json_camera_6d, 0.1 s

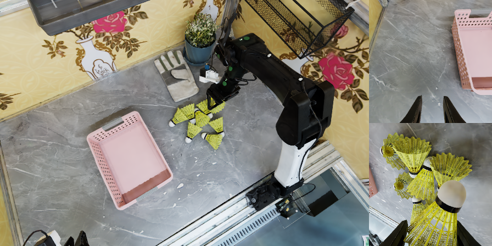R 118 -72 711, -28 59 76, 71 -40 58, 60. L -287 310 503, -36 -39 85, 88 -45 17, 29. Camera 754, 1 -34 -94
{"right": {"position": [0.118, -0.072, 0.711], "rotation": [-0.646, -0.698, 0.310, 0.711, -0.403, 0.575], "gripper": 0.060}, "left": {"position": [-0.287, 0.310, 0.503], "rotation": [-0.316, -0.806, -0.501, 0.879, -0.448, 0.165], "gripper": 0.029}}

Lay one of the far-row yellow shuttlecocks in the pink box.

{"right": {"position": [0.119, -0.076, 0.695], "rotation": [-0.641, -0.710, 0.292, 0.711, -0.406, 0.574], "gripper": 0.056}, "left": {"position": [-0.287, 0.310, 0.503], "rotation": [-0.316, -0.806, -0.501, 0.879, -0.448, 0.165], "gripper": 0.030}}
